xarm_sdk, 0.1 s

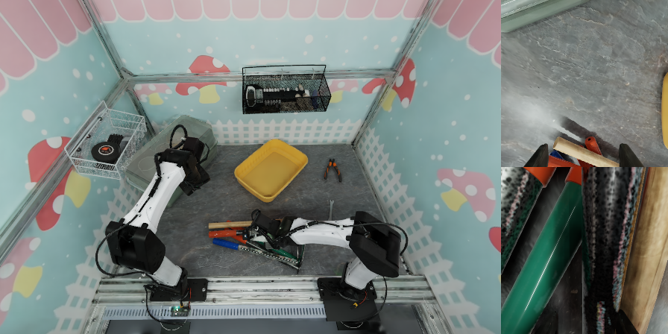R 201 -33 31, 40 11 -91, 91 4 40, 41. L 325 250 202, 26 5 -96, 64 -76 13, 53. Camera -122 42 882, 62 0 -78, -1 -100 0
right.set_servo_cartesian([200.6, -33.5, 30.6, 156.2, -4.6, 94.5])
right.set_gripper_position(368)
left.set_servo_cartesian([324.9, 250.1, 202.4, 172.1, -13.3, 42.1])
left.set_gripper_position(480)

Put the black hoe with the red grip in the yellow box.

right.set_servo_cartesian([196.6, -39.0, 23.6, 157.3, -2.7, 94.5])
right.set_gripper_position(364)
left.set_servo_cartesian([324.9, 250.0, 202.3, 172.2, -13.3, 42.0])
left.set_gripper_position(478)
